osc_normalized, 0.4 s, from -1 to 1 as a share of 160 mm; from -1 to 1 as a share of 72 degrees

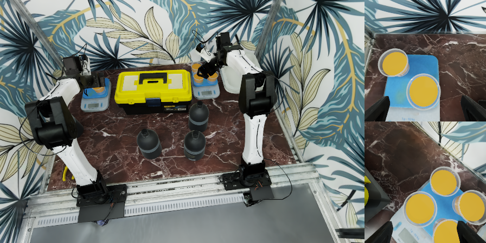R 541 -201 142, 48 42 -77, 70 -71 5, 80. L 531 360 142, 71 2 -70, 2 -100 -1, 90. Camera -181 -28 852, 51 -4 -86, -10 -99 -2

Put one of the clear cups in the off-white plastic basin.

[0.052, 0.021, 0.004, -0.008, 0.010, 0.023, -0.76, 0.061, 0.009, 0.016, -0.002, 0.022, -0.006, -1.00]
